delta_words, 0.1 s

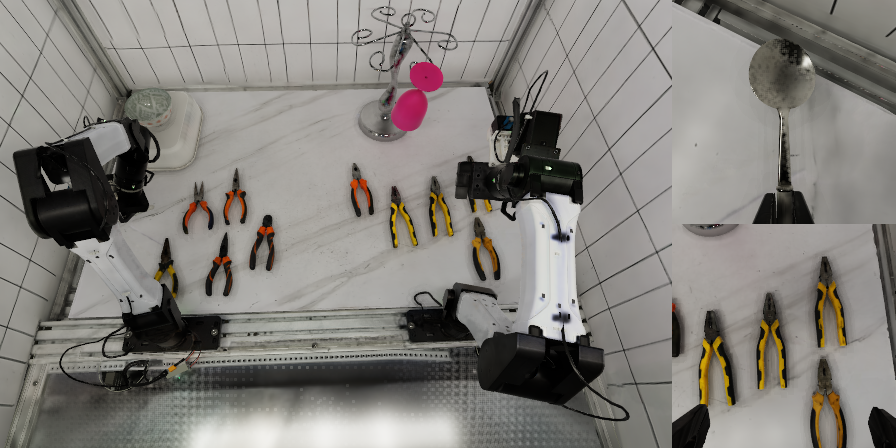R 297 618 424, 3 83 55, 100 0 -6, 93. L -498 778 435, -46 84 -27, -51 0 86, 8. Camera 845, 1 88 47, 100 -1 0

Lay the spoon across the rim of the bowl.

R right 0 open 1 L right 4 up 1 away 1 tipright 1 close 8
